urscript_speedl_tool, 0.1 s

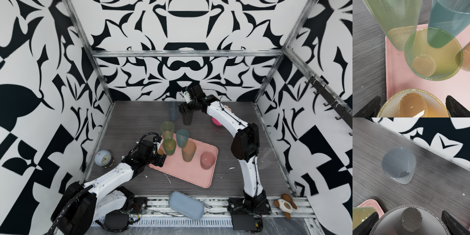R 62 697 649, -35 74 57, 85 -1 53, 82. L -99 811 402, 35 71 61, 87 0 -49, 90. Camera 896, 0 78 63, 100 0 0

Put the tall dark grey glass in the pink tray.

speedl(in_tool([0.034, -0.001, -0.075, 0.03, 0.05, -0.02]), a=5) # right
rq_move(44) # right
speedl(in_tool([0.024, -0.003, -0.030, 0.00, 0.04, 0.00]), a=5) # left
rq_move(0) # left
